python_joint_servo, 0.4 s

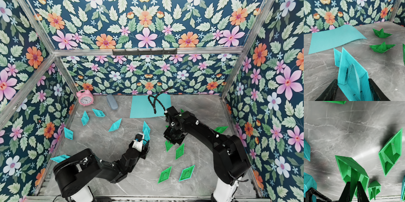R joints 31 104 80 -59 -10 64, 297 -93 107, 0 22 -98, -54 -82 -19, 10. L joints -51 98 23 57 -26 -9, 306 53 98, 88 -37 -29, -38 -92 0, 49. Camera -85 -24 910, 65 4 -76, 2 -100 -3
right.servo_j([0.547, 1.818, 1.404, -1.028, -0.178, 1.118])
right.gripper.move(0.010)
left.servo_j([-0.882, 1.714, 0.393, 0.988, -0.460, -0.160])
left.gripper.move(0.049)

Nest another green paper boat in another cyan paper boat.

right.servo_j([0.482, 1.717, 1.345, -1.064, -0.187, 1.054])
right.gripper.move(0.008)
left.servo_j([-0.934, 1.904, 0.493, 1.123, -0.214, -0.070])
left.gripper.move(0.047)
